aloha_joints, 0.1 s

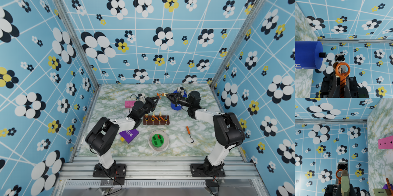R joints 13 103 55 46 -50 89, 430 -72 230, 46 89 -2, -2 -1 -100, 8. L joints -34 99 49 52 11 -91, 402 -4 238, 71 -70 2, -1 3 100, 6. Camera -116 65 884, 62 0 -78, 0 -100 -1
[-0.591, 1.735, 0.860, 0.913, 0.191, -1.591, 0.06, 0.234, 1.800, 0.965, 0.808, -0.867, 1.555, 0.09]

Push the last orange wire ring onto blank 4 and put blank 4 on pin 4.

[-0.591, 1.734, 0.861, 0.910, 0.208, -1.591, 0.00, 0.249, 1.806, 0.979, 0.824, -0.879, 1.561, 0.00]
